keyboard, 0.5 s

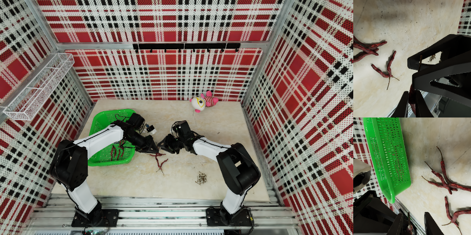R -83 762 439, -81 56 16, 55 83 -10, 27. L -111 757 409, 69 71 -14, 70 -70 -14, 8. Camera 878, 0 77 64, 100 0 0

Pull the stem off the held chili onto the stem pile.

R> x2 L> x3
